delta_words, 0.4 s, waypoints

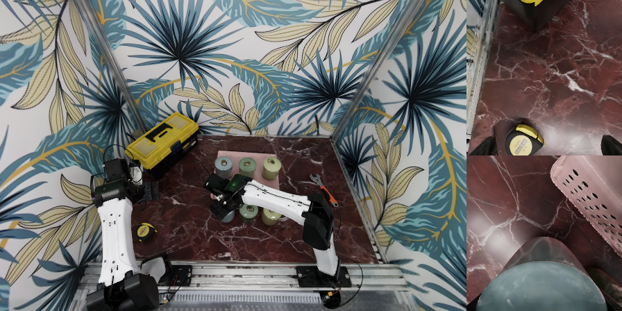R -20 769 327, -15 97 18, 74 -1 67, 79. L -324 673 341, -8 89 45, 98 0 18, 89. Camera 880, 1 79 62, 100 -2 0

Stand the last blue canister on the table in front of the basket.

R left 13 down 30 away 7 tipaway 1 ccw 1 tipleft 2 close 41 L left 1 tipaway 0 open 1
